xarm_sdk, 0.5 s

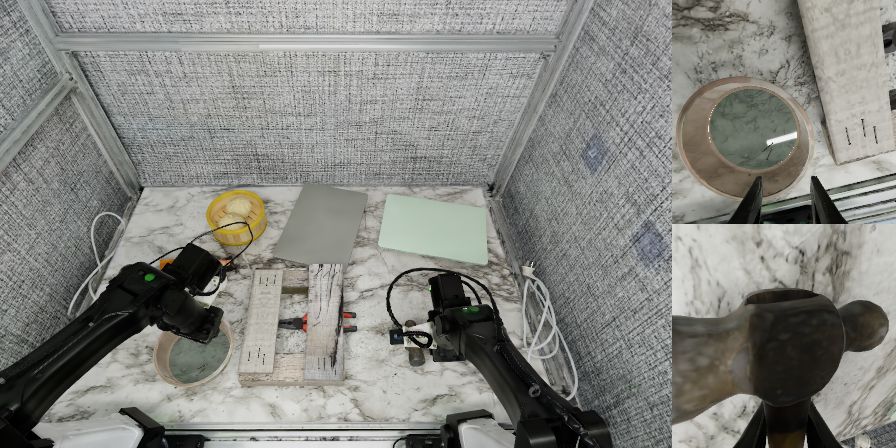R 216 -296 54, 29 -8 -95, 96 2 29, 27. L 203 202 136, 17 -5 -98, -30 -95 -1, 30. Camera -131 -64 872, 64 0 -77, 0 -100 0
right.set_servo_cartesian([215.5, -296.1, 53.7, 163.2, 4.9, 89.6])
right.set_gripper_position(246)
left.set_servo_cartesian([203.4, 202.2, 136.1, -179.7, -10.3, -17.4])
left.set_gripper_position(279)

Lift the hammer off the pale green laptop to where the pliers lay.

right.set_servo_cartesian([218.7, -295.8, 27.5, 158.7, 4.7, 87.1])
right.set_gripper_position(0)
left.set_servo_cartesian([203.5, 202.1, 136.0, -179.8, -10.2, -17.4])
left.set_gripper_position(275)
